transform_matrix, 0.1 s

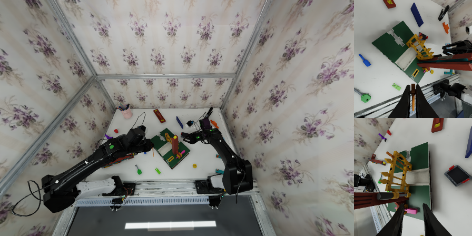R 280 -146 168, 23 70 -67, 61 -65 -47, 30. L 197 78 245, 45 -46 -77, -11 -88 46, 8. Camera -128 -71 883, 65 -1 -76, -2 -100 0
right matrix: 0.761 0.605 0.233 0.280 0.299 -0.646 0.703 -0.146 0.575 -0.465 -0.672 0.168; gripper: 0.030
left matrix: 0.888 -0.111 0.445 0.197 0.121 -0.879 -0.460 0.078 0.443 0.463 -0.768 0.245; gripper: 0.008

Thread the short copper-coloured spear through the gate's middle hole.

right matrix: 0.757 0.609 0.235 0.278 0.303 -0.647 0.699 -0.145 0.578 -0.458 -0.675 0.167
left matrix: 0.764 -0.320 0.560 0.234 0.094 -0.803 -0.588 0.046 0.638 0.502 -0.584 0.284; gripper: 0.000
